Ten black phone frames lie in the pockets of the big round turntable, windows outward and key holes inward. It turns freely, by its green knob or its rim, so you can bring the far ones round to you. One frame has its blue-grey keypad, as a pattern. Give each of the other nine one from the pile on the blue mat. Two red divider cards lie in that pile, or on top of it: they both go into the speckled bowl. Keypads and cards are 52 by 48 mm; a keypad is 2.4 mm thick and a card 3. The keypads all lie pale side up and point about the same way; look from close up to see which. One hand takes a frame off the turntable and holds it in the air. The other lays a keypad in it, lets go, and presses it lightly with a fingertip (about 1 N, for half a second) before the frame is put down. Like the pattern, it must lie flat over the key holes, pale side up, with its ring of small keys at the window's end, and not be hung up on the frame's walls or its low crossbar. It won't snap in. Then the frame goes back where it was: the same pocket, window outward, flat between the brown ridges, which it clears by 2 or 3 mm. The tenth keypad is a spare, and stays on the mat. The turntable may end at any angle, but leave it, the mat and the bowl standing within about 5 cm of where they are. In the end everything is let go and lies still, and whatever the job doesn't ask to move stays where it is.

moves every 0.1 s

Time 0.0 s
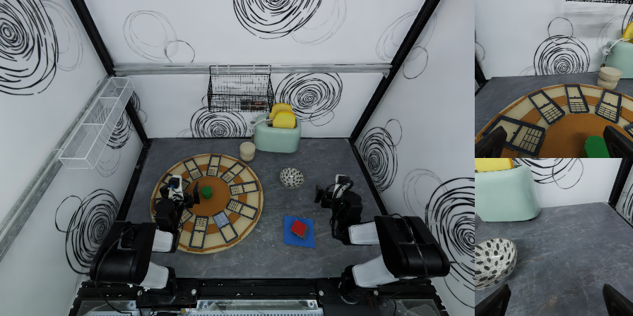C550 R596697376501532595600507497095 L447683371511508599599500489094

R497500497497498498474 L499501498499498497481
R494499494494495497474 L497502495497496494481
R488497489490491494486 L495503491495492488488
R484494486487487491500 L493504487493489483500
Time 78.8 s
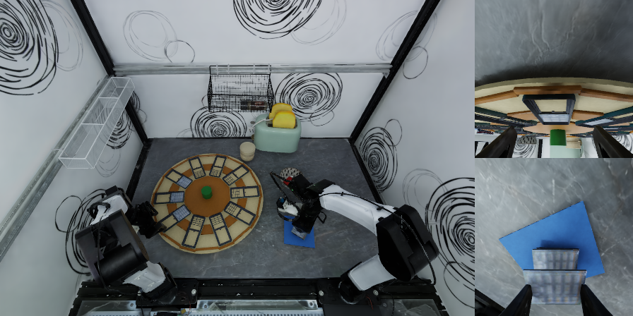C550 R563708336500600500553500585051 L424707339538588527440502580074

L502501500503494499500
L502500501503495499500
L501497502503495500500
L500495504503496500500
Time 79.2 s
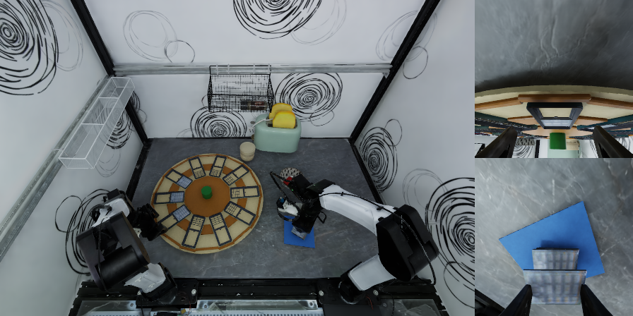C550 R562708336500600500553500585051 L425709338537588528437502578074

L500494504503497500500
L500494504502498499500
L501495503
L501495502
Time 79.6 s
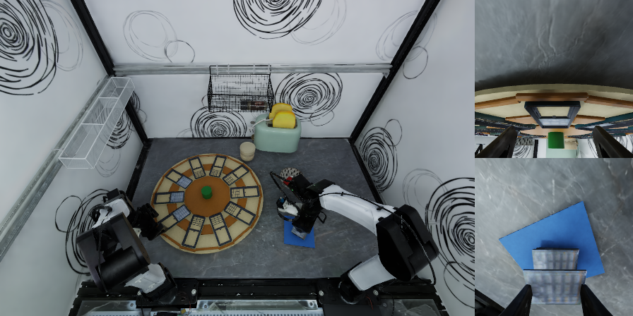C550 R562708336500600500553500585051 L425708338537588530436501577074

L501495502
L500495502
L500497501
hold
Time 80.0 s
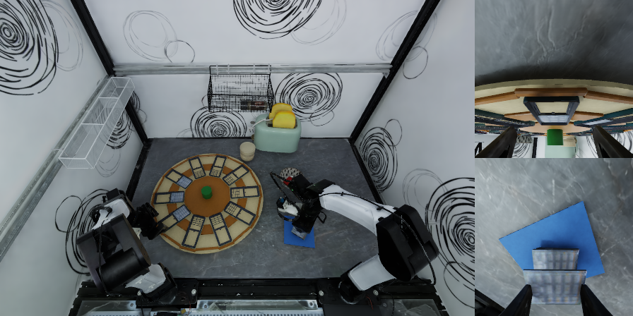C550 R562708336500600500553500585051 L425708339537588531435500576074

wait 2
L500504499
L501508499500499500500
L501509499
L501512499
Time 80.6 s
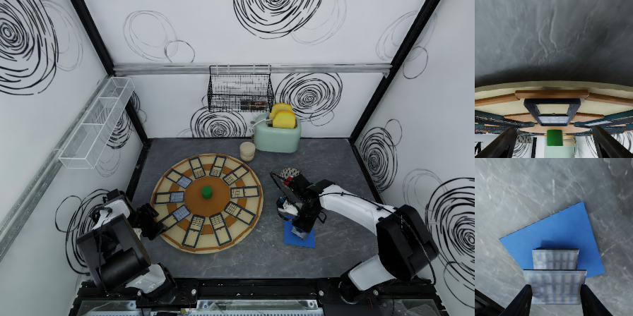C550 R562708336500600500553500585051 L425708338537587531435500576074

L502513499500499500500
L502514499
L502512498
L501512499
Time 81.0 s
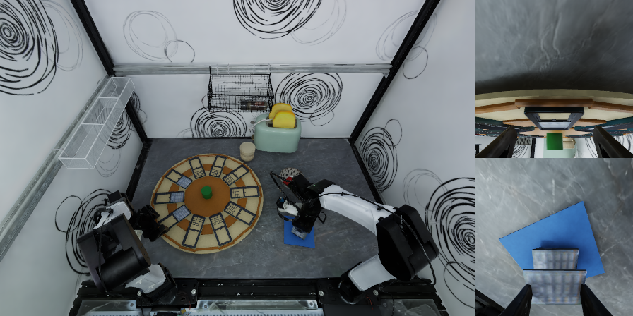C550 R562708336500600500553500585051 L425710338536587532434500575074

L501513500
L501513499
L502512499
L502510499
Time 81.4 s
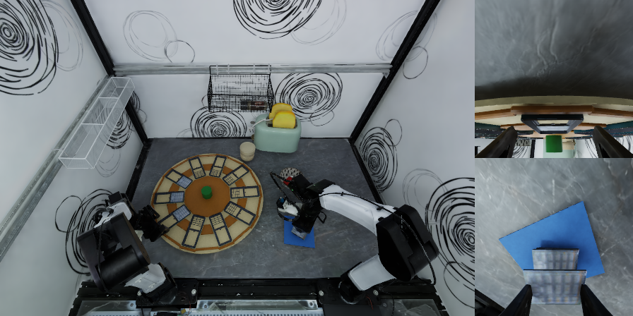C550 R562708336500600500553500585051 L425712339536587533434499575074

L502509498
L502508498
L502508498
L502508498
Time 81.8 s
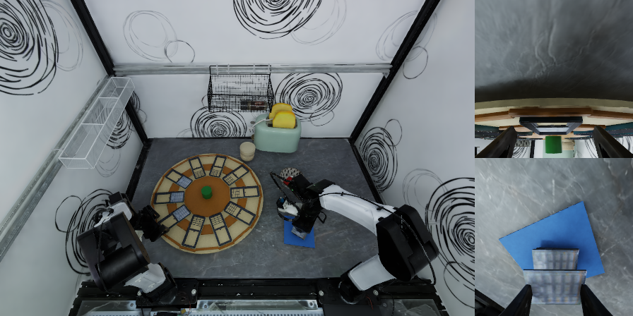C550 R562708336500600500553500585051 L425712339536587533434499575074

L502507498
L502504499
hold
hold
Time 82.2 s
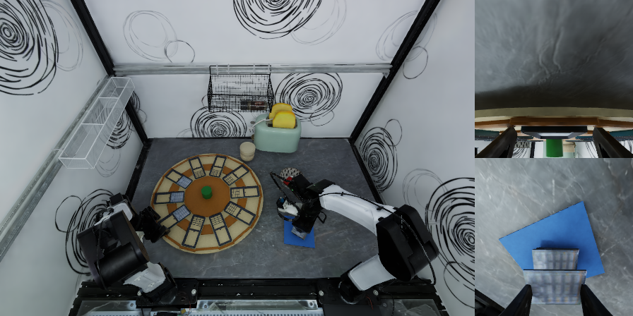C550 R562708336500600500553500585051 L425714338537587532434500575074

hold
L500502499
L500504499
L500504499
L501503499
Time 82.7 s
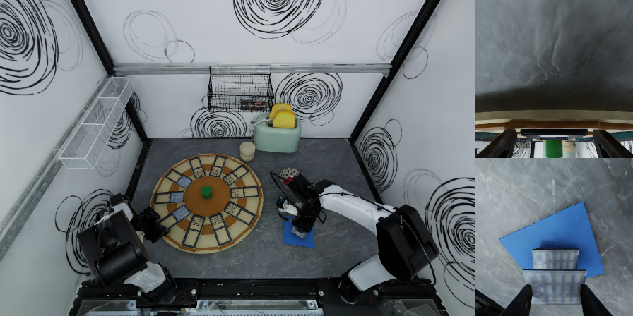C550 R562708336500600500553500585051 L425714338537587532434500575074

L501503499
L501503498
L496504503499503500500
L492505508499506500500
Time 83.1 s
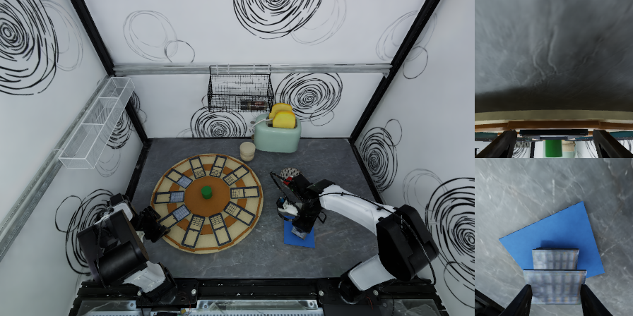C550 R562708336500600500553500585051 L425714340537587533434499576074

L485505518499513501500
L480505524498519501500
L479505528498524502500
L480505528498526502500
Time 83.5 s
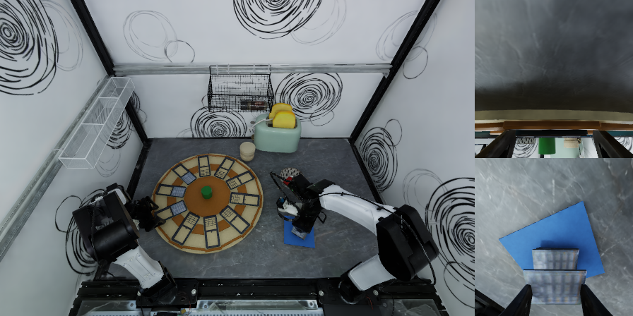C550 R562708336500600500553500585051 L419714349543585529444499583074

L483506527498527503500
L485506527498528504500
L487506528498528505500
L488506529498528505500
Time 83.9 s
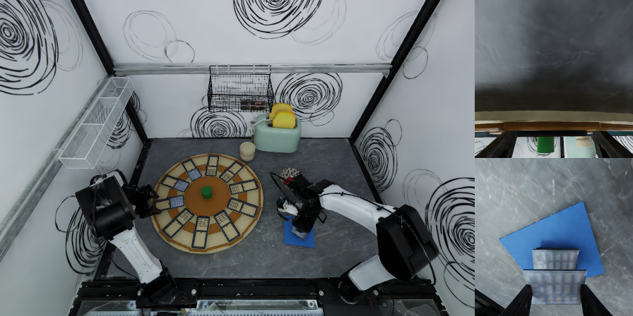C550 R562708336500600500553500585051 L414714362550585518468499595074

L490506524498525505500
L492507518498522505500
L494506506498515505500
L495505496497510505500
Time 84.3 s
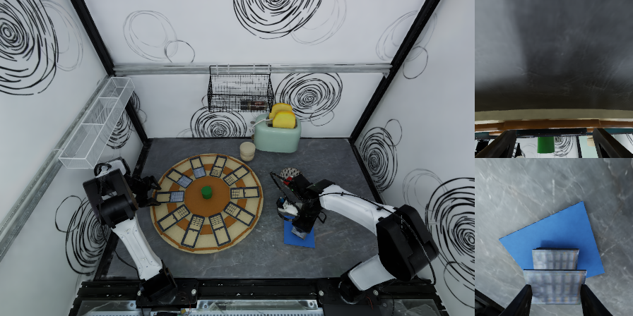C550 R562708336500600500553500585051 L413714370551585511484497599074

L504490493496507504500
L513475494496505504500
L519467496497504504500
L523459499499503503500
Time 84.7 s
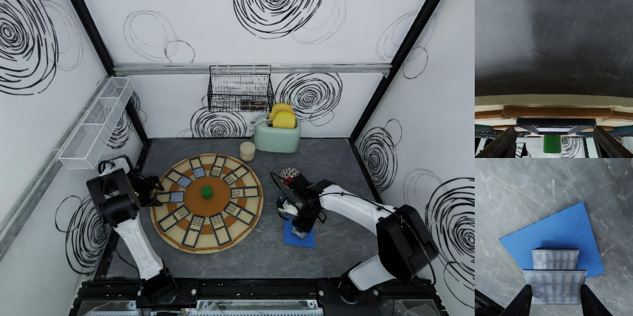C550 R562708336500600500553500585051 L417712369551586506489500599074

L514463494500498503500
L506473488500493503500
L502483475499486502500
L500490467499481501500
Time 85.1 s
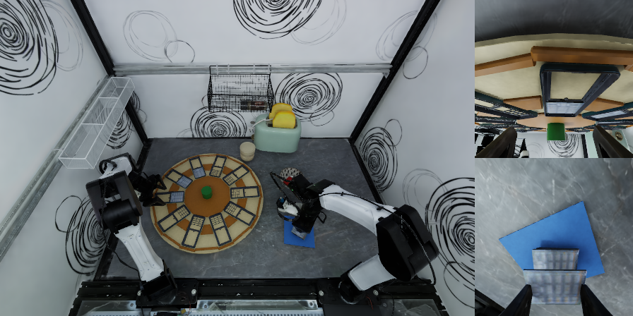C550 R562708336500600500553500585051 L422706364549587507483502599074

L496490465500477502500
L493489469503475503500
L495489471504475503500
L497490472504475503500
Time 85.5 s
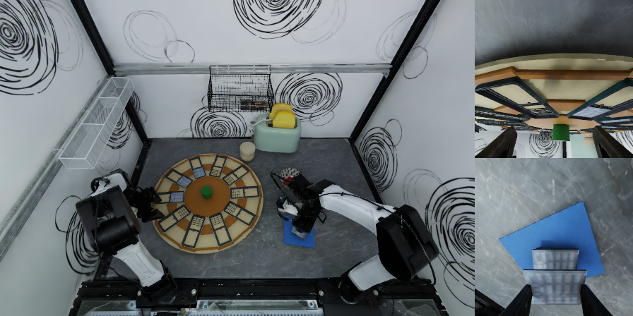C550 R562708336500600500553500585051 L422705350546587517460503592074

L497491484504482502500
L498492487503484502500
L499493489503486502500
L502495484502486501500
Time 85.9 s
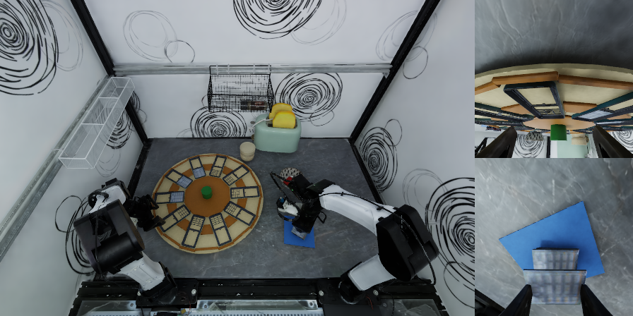C550 R562708336500600500553500585051 L423705344542588523448502585074

L501493487502488501500
L500496493503490501500
L500500496502492501500
L501502497502494501500
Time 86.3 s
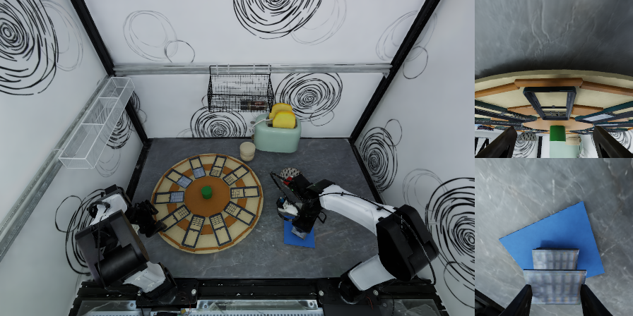C550 R562708336500600500553500585051 L425705339539588528439503579074

L500501499502495501500
L500501500503495502500
L500501500503495502500
L500500500503496502500
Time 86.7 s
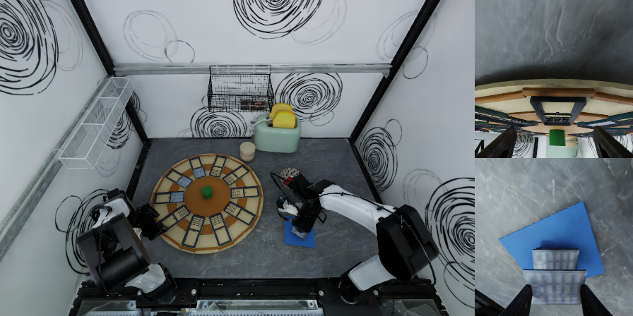C550 R562708336500600500553500585051 L426708338538588529436503577074

L499498502503497502500
L498496503503498502500
L498495503503499502500
L498494503
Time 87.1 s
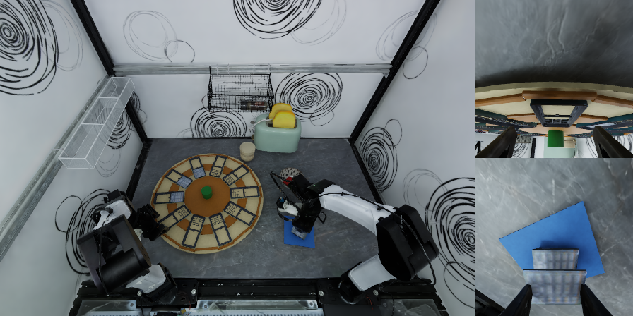C550 R562708336500600500553500585051 L426708338537588530434502575074

L498495502
L499495502
L499495502
L499497501
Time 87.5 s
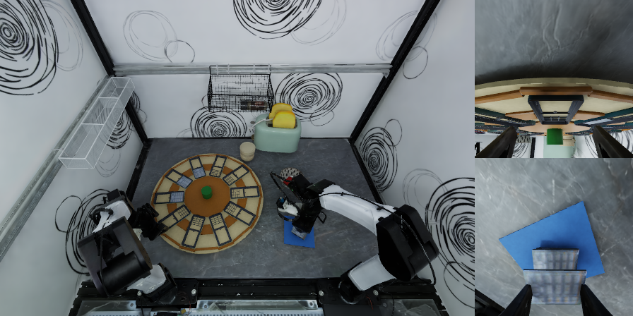C550 R562708337500600500553500585051 L425707338536588532434500575074

hold
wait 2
L500505500
L500509500
L500511500
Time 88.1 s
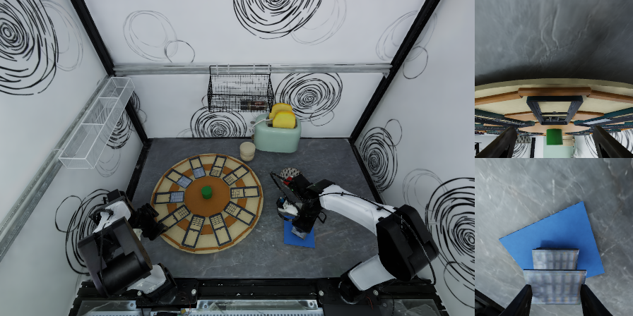C550 R562708337500600500553500585051 L425708338536588533434499575074

L500512500
L500513501
L500513500
L500514500
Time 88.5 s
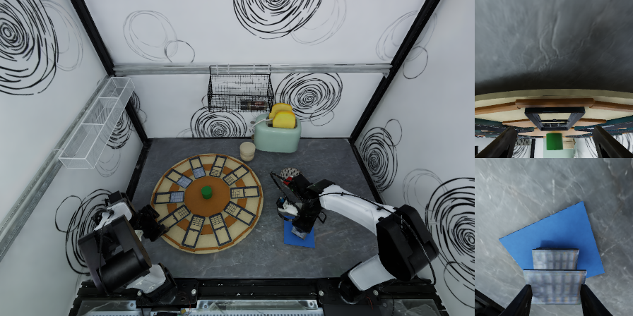C550 R562708337500600500553500585051 L425710338536588533434499575074

L500514500
L500511500
L500508500
L500506500
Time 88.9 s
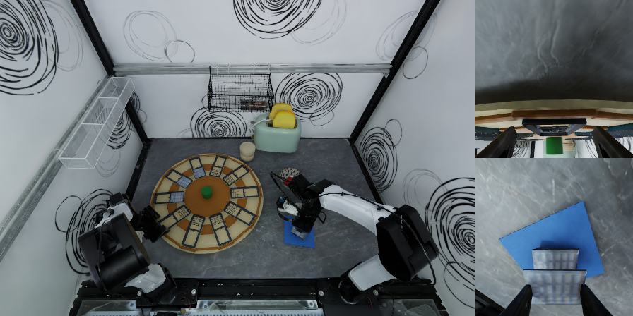C550 R562708337500600500553500585051 L425712338535587533434498575074

L500506499
L501505499
L501505498
L501504498
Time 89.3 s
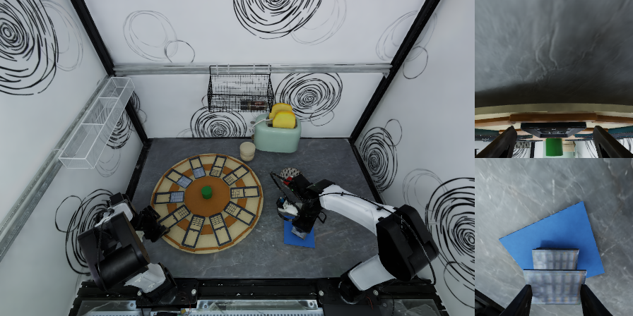C550 R562708337500600500553500585051 L425713338536588533434499575074

L501503499
hold
hold
R490494499 L500500500500500500470
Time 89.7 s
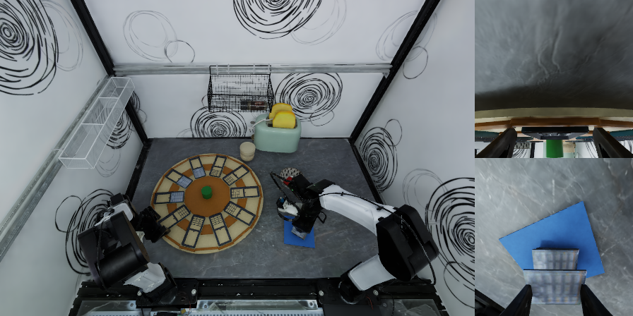C550 R562708337500600500553500585051 L425714338536588532434499575068

R481488499 L500500500500500500470
R469483498500504500500 L500500500500500500483
R464481496499510499500 L500500500499500500491
R470486494498519499500 L500494500500500500491
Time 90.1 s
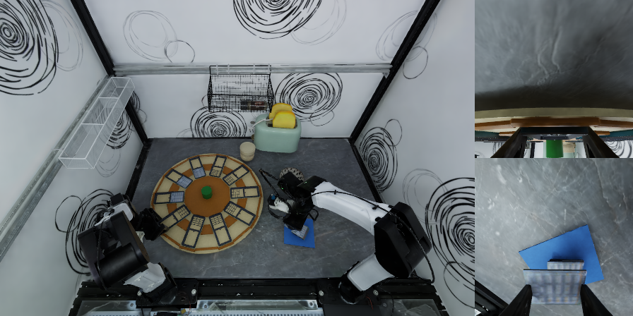C550 R552703337498600502553499585051 L425714338536588532434499575054

R479491493498525498500 L500488500500500500491
R485495492498530498500 L501477500
R486495493498531498500 L501466501
R483495494498532498500 L514464501501506501490
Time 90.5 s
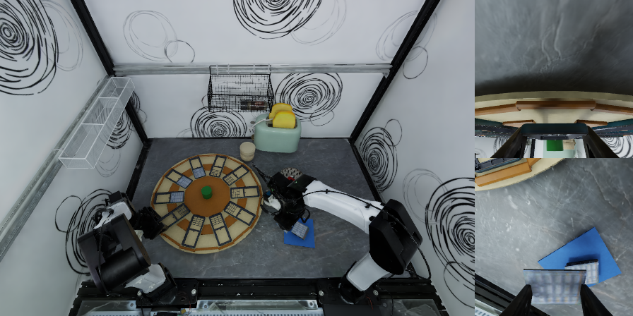C550 R545701336499600500572500570051 L425709338536587532434499575054

R483495496499532499500 L529468499500511500490
R484495495499530499500 L543480496498516499490
R486496495499528499500 L547487495498517499490
R488496496499525499500 L540490497499514500490
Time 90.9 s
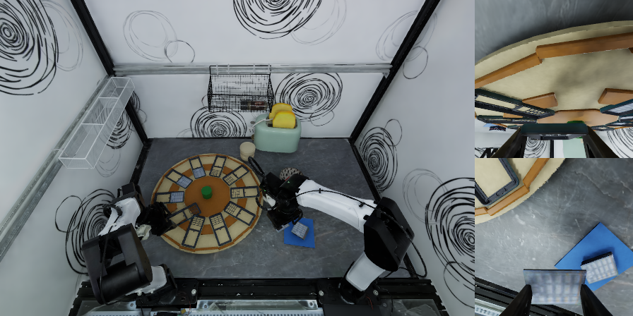C550 R540699335499600500587501549051 L438704338541587525448500586054

R488497496499524499500 L539492498500513500490
R488497496499524499500 L541494497500514500490
R488497496499522499500 L539495496500513500490
R488497496499522499500 L539496497500513501490
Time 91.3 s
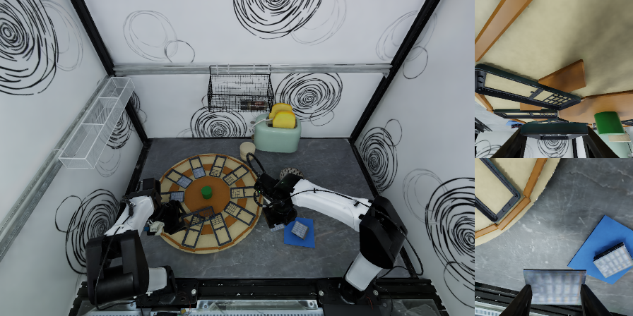C550 R536698334499600500595501531051 L452703338546587517464501593054

R488496496499522499500 L539495499501513501490
R488497496499521499500 L537495500501513501490
R488497496499522499500 L537495502502513501490
R488498496499522499500 L538495505502513501490
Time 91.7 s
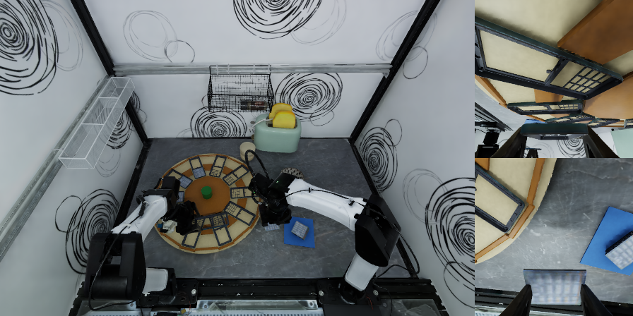C550 R531697334499600500599501513051 L465703335548587507481503598054

R489498496499521499500 L536494508503512502490
R487498497499521499500 L538493509504513501490
R485498497499521499500 L538493509504513501490
R485499497499520499500 L537493509504512501490
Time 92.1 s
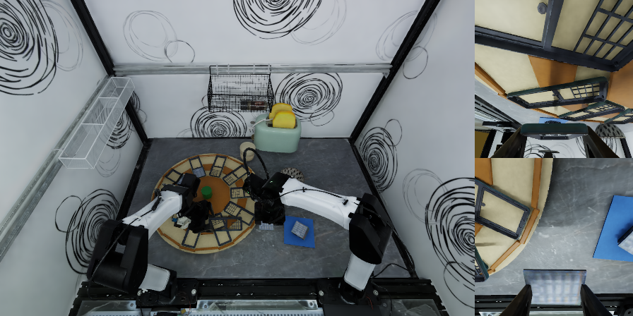C550 R527696334499600500600501495051 L478703335549587499498503600054

R482500498499514499500 L532494509503510501490
R481502499499510498500 L525494509504508501490
R480502500499506498500 L520494508503506501490
R484502499499504498500 L517494507503505501490
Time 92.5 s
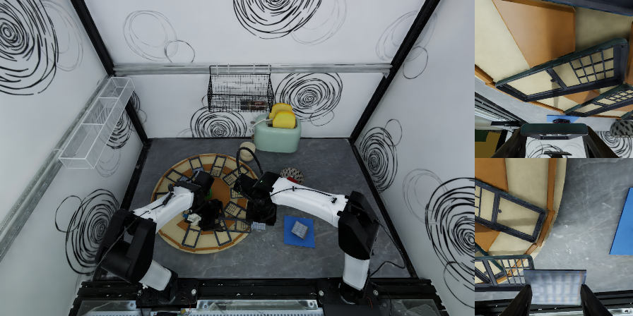C550 R520697334499600500599501487051 L486702335549587494508502600054

R489502498499503498500 L514494507503504501490
R492501498499503498500 L512495507503504501490
R492502498 L510495507503503501490
R492502498 L510495506503503501490
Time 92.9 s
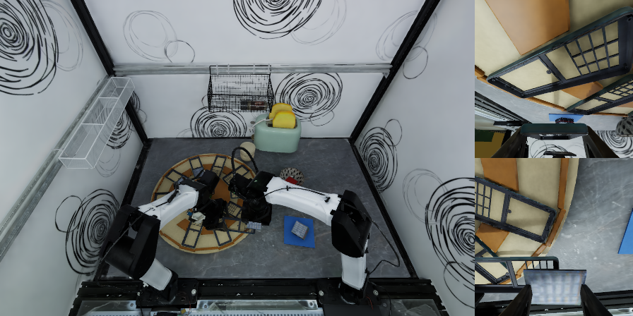C550 R516697335499600500599501485051 L489702335548587492512502599054

R492502498 L510495506503503501490
R493502498 L510495506503503501490
R496501498 L507495506503502501490
R499501497 L505495506503501501490
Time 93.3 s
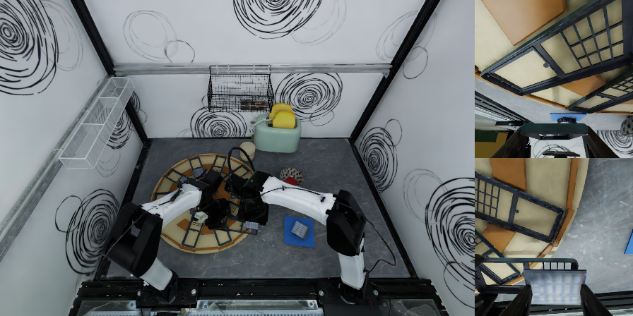C550 R514697335499600500599501485051 L492702335548587491515502599054

R501501497 L503495506503501501490
R501502497 L503495506503500501490
R500501498 L503495506503500501490
R500501498 L503495506503500501490
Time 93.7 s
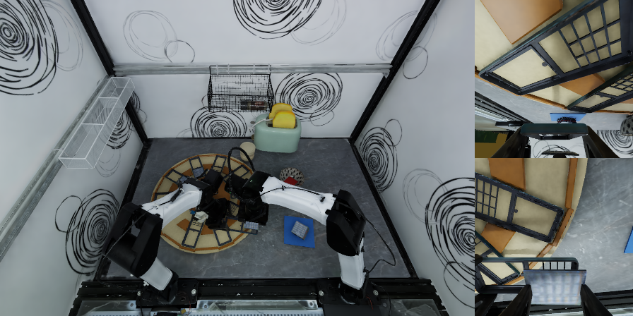C550 R514697335499600499599501485051 L492702336548588491515501599054

R500501498 L502496505
R501501498 L501498503
hold
hold
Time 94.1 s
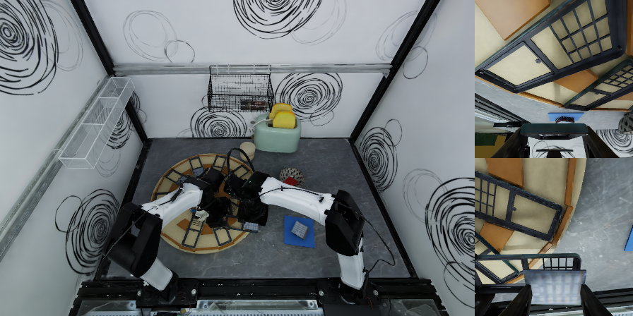C550 R514697334500600499599500484051 L492701337547588493515500599054

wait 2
R500502501
R500504501501499500500
R500506501
R499508501501498500500
R499510501
R499511500
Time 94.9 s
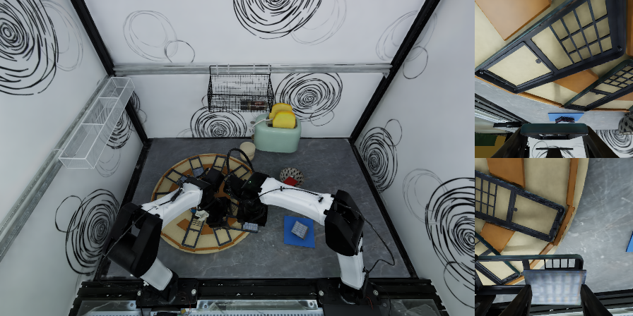C550 R513698334500600499599500484051 L492701337547588493515500599054

R500510500
R501508500
R501506501
R501505501
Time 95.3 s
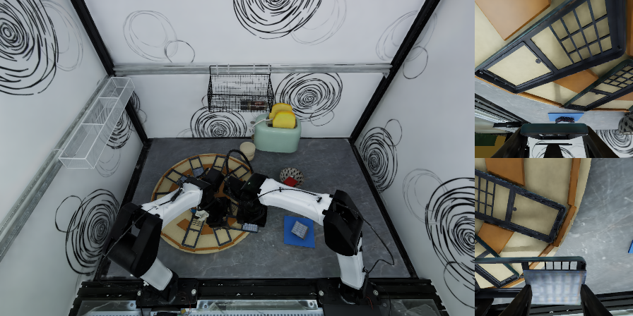C550 R513699334500600499599500484051 L492701337547588493515500599054

R501505501
R501505501
R501505501
R501503501
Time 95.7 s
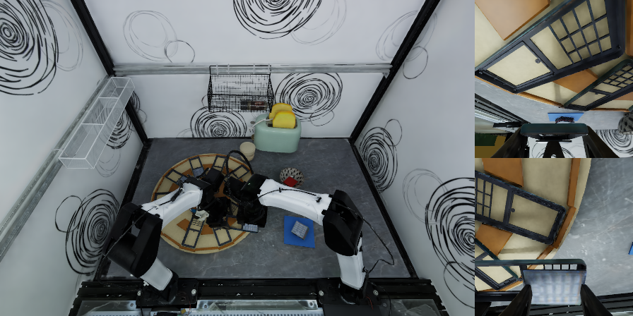C550 R513700334500600499599500484051 L492701337547588493515500599054

hold
hold
hold
hold
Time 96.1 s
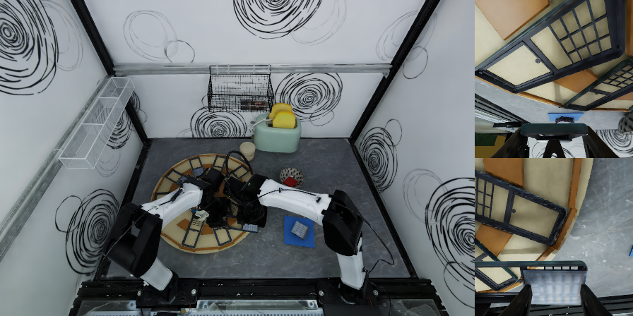C550 R513700334500600500599500485051 L492701337547588493515500599054

hold
R501500500499499500514
R501500500499500500512
R501500500499500500508
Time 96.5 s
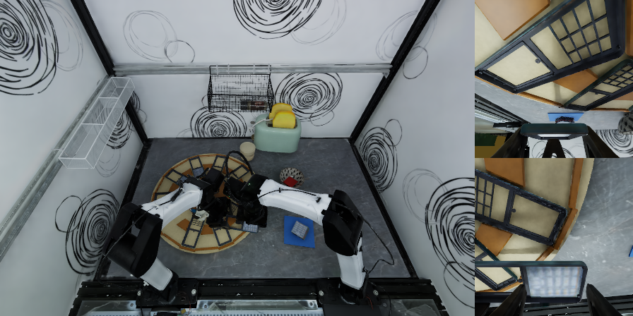C550 R513700334500600500599500486063 L492701337547588493515500599054

hold
hold
hold
R500491499
R500483498
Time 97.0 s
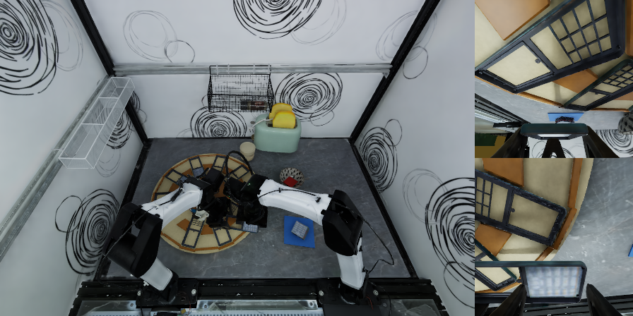C550 R514700334501600499599499486063 L492701337547588493515500599054

R499483499
R497484500
R507490498
R516493497
